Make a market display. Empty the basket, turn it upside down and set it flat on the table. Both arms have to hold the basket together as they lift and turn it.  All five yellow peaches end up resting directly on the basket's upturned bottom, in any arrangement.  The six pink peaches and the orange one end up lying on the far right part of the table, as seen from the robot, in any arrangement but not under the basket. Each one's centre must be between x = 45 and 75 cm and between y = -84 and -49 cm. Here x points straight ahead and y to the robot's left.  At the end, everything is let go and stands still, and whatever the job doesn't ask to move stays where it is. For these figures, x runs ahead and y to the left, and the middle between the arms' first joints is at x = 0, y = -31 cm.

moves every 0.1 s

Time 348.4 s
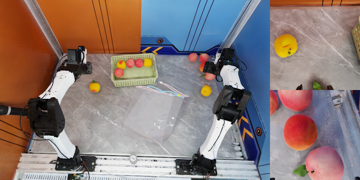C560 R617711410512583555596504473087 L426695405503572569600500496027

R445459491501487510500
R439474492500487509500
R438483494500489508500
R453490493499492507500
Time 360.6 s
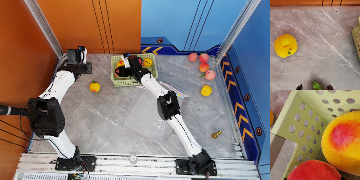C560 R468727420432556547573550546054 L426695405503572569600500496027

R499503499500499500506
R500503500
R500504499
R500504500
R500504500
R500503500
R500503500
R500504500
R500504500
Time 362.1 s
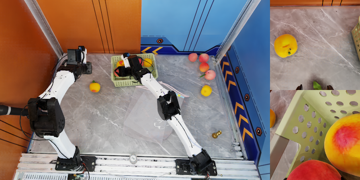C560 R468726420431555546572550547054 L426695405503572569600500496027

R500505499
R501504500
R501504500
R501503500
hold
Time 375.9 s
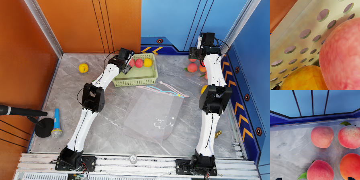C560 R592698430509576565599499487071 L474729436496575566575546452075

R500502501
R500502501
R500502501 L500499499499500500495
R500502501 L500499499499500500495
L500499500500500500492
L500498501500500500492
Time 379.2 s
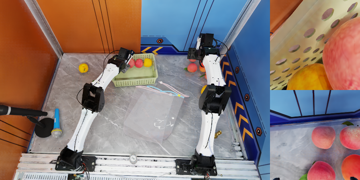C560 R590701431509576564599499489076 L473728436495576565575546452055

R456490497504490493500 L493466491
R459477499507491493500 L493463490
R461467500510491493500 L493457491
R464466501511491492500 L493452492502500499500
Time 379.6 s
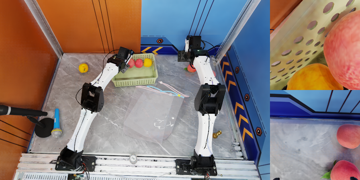C560 R575702431505575566600493500076 L472726434495577563574546451055

R462471499510490491500 L493447494503500499500
R474477499507493493500 L494448497505500498500
R470479498507493493500 L495443498506500497500
R467479498507492492500 L496439500508500497500
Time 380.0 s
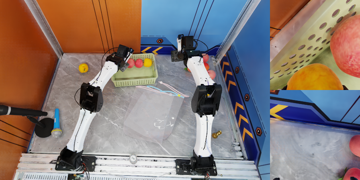C560 R564700431503572570599487509076 L471721433495577564574546451055

R462478497508491491500 L496435499509500496500
R470478497507493493500 L497440500508500497500
R468478495507493493500 L497437500509498495500
R468478495507492493500 L496437500510496493500
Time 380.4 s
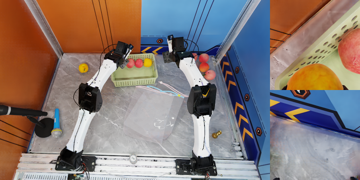C560 R552699431501569572596480518076 L472712434496574567575546454055

R464479494508491492500 L495436498510495492500
R474479495507494494500 L495442497509495493500
R469481494507493493500 L492443494508494492500
R467481494507492493500 L489444491507493491500
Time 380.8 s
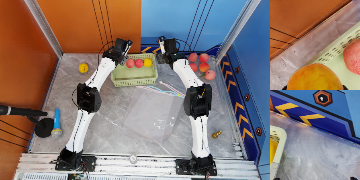C560 R542698430499567574593473525076 L472704434497571570580544459055

R462483494508491492500 L487444489506492491500
R471484494507493494500 L488451491505493492500
R470487494506493494500 L483459485503493493500
R469490494506492493500 L477465479501493493500
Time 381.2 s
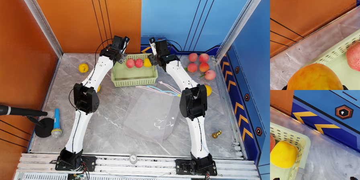C560 R530697429496564577588467533076 L469699431496571570584540464055

R463491494507491492500 L472466474501492492500
R473492496506494494500 L480461484505494492500
R471499496506493493500 L479462484508494491500
R473505498505493493500 L477469479509493490500
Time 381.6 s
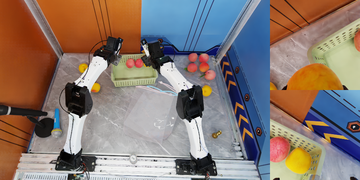C560 R519695428492560579583460539076 L461698424494574567588536469055

R471512499505492492500 L471477471508493489500
R479515500503494493500 L477471482510494489500
R480524501503493492500 L478466485512493488500
R483527502503493492500 L478468484513493488500
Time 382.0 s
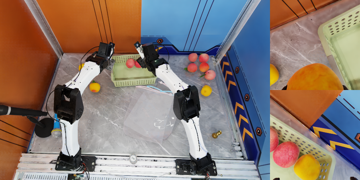C560 R512697427490558581578454543076 L452699417493574567591532475055

R484530503504492492500 L473476474511493488500
R487529502503494493500 L478475480510494490500
R488533502502493494500 L477473482511494489500
R489533503503493494500 L477474481512494489500
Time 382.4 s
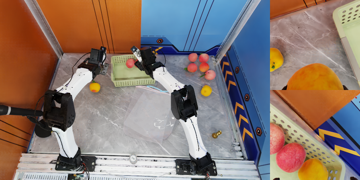C560 R508704429488556582571447547076 L442700408493572569596525484055

R489536504503492494500 L472480473510493488500
R490532503502493495500 L478478479510494490500
R489534502502493495500 L478476481510494490500
R488534501503492495500 L478479479510494490500
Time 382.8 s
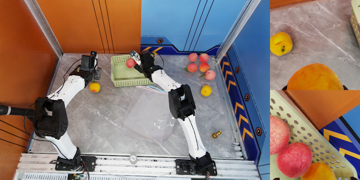C560 R507712431486555582565442549076 L433701400492571570598518492055

R486537501503491494500 L473483472509493489500
R488533500502492495500 L477483478509494491500
R491524499501494497500 L479484479509495491500
R494513498500496498500 L479487479510495491500
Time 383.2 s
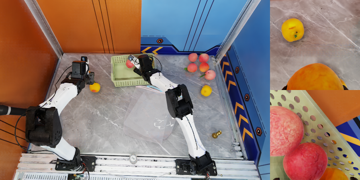C560 R505720431484554582560439552076 L424702392491570571599511501055

R495507497 L474493473509494490500
R495507497 L480490479508495492500
R496507497 L484495484505497493500
R496507497 L487503486501499493500
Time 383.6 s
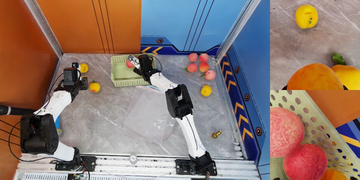C560 R505719432483554583559438552076 L416705385491570571600505508055

R496507497 L489510484499499494500
R497508497 L489519485495499495500
R499508497 L494524488494501496500
R500507498 L498520492495502496500
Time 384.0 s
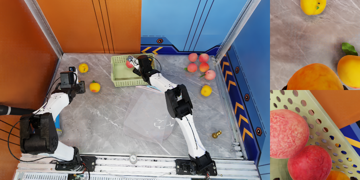C560 R503721431482554582558438553076 L411712382491574566599502511055

R501504499 L500527492493502497500
L502525495493502498500
L502520496495502498500
L502517497496502498500
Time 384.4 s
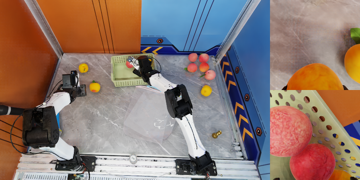C560 R504721431482554582558438553076 L411721380492580559599502511055

L502511498497502498500
L501508499498502499500
L501507499498502499500
L501504500
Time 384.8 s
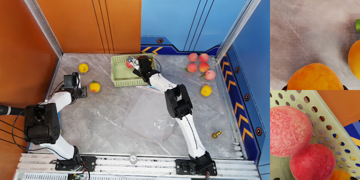C560 R504721431482554582558438553076 L411726379493583555599501510055

L501503501499502499500
L501502501
L500502501500502499500
L500500502
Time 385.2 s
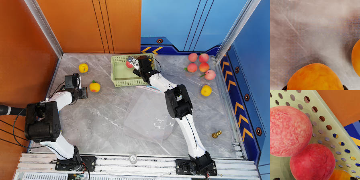C560 R504721431482554582558438553076 L411728379493584554599501510055

L500500502500502499500
L500498502
L500498502
L501498501
L500498501
L501498501
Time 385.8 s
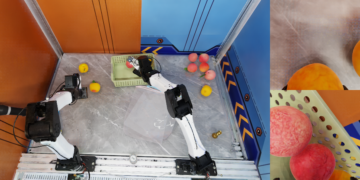C560 R504721431482555582558438553076 L411729379493584554599501510055

L500498501
L501498501
L501498501
L501498501
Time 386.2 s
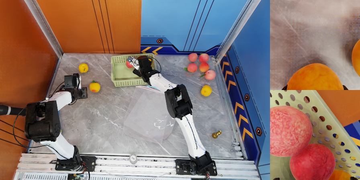C560 R504721431482555582558438553076 L411729379494584554600501509055

L501498501
hold
hold
hold
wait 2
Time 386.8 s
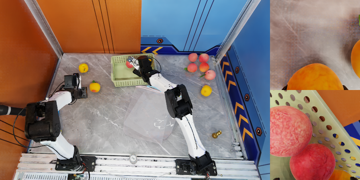C560 R504721431482555582558438553076 L411728380495584554600501509055

R499503506499502500495 L500499499500499500528
R498506511497503499495 L500499499500499500528
R497510515497503499493 L500499499500499500516
R500520514496502498500
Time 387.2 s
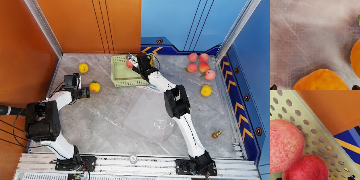C560 R502720435482553583559438552070 L411728380495584554600501508082

R503528512495502498500 L500491497
R503530512496501498500 L500482494
R504522508497501498500 L500472493
R505514504497501499500 L500462493
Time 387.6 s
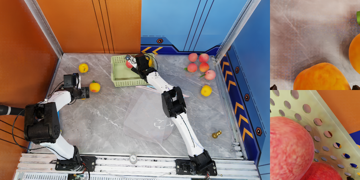C560 R500726438483556581558439554069 L412727378495585552600501508082

R506507502 L500454496
R505502503 L500454496
R505503503 L500463495
R505504503 L500470493
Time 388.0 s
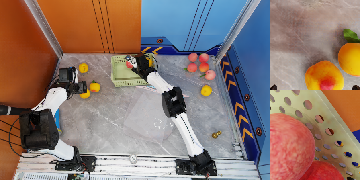C560 R501727438484557581558439554069 L411712379495583555600501508082

R504504503 L501476491
R503504502 L501477492
R502504500 L500477494
L500479495
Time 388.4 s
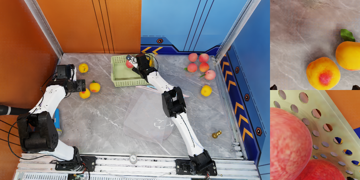C560 R502728438484557580558440554069 L411707378495585553600501509082

L500481496
L500483496
L500482497
L500481498
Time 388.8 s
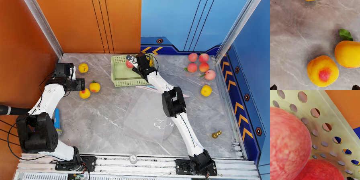C560 R502728438484557580558440554069 L411704378495585552600501509082

L500481498
L500484498
L500488498
L500490498
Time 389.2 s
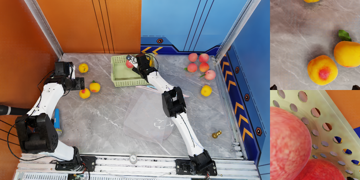C560 R502728438484557580558440554069 L411702378495585552600501509082

L500490499
L500490499
R499498500 L499490499
R499498500 L499490500
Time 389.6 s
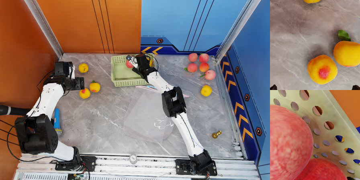C560 R502728438485558580558440554069 L411701377495585553600501509082

R499498500 L499494500
R499498500 L500498500
R499498500
R499498500
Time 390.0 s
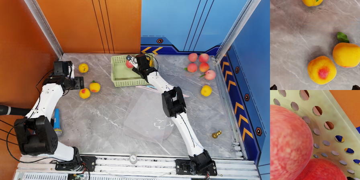C560 R502728438485558580558440554069 L411700377495584554600500509082

R499498500
R499498500
R499498500
hold
R499498500
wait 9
R500499500501500500495
R500499500501500500495
R500499500500500500492
R500499500500500500492
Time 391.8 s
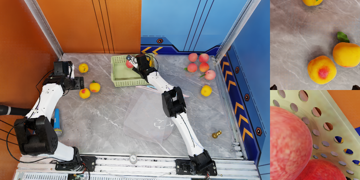C560 R502728439484557581559440554061 L411700377495584554600500509082

R500499500500500500492
R500499500500500500492
R500500500500500500492
R500499500500500500492
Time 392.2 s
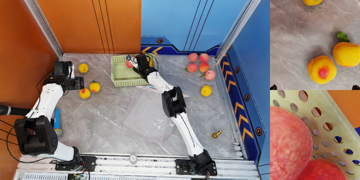C560 R502728439484557581559440554055 L411700377495584554600500509082

R500499500500500500495
R500500500500500500495
R500500500500500500506
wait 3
R501491496499500499500
R502483493497500498500
